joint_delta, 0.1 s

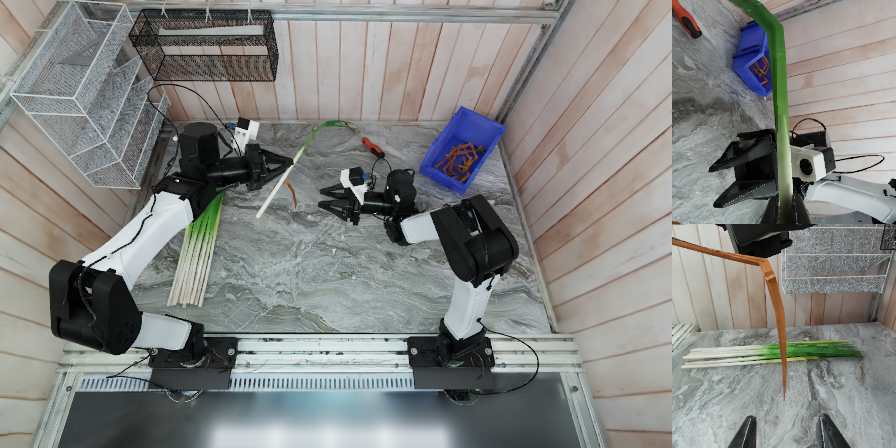R joints 24 107 44 62 -60 -1, 329 -4 176, 12 99 -1, 99 -12 -2, 32. L joints -15 80 61 -3 50 -56, 350 76 284, 37 -90 -25, -16 -33 93, 9. Camera -140 -26 895, 48 -1 -88, 0 -100 1

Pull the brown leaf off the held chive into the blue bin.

R522514518496522500500 L500500500500500500498
